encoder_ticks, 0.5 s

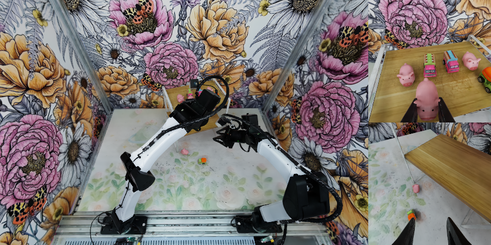R joints 9 84 62 -24 -40 -34, 360 -136 209, 42 72 -55, 86 -50 1, 44. L joints -50 121 143 -60 -49 -31, 422 -4 389, 91 9 -40, 10 -99 1, 23. Camera -126 42 893, 64 -1 -77, -1 -100 1
2155,3005,2755,1778,1595,1664,44,1480,3426,3675,1370,1489,1693,23

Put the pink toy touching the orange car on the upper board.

2133,3120,2727,1696,1491,1382,44,1502,3443,3633,1428,1520,1711,19
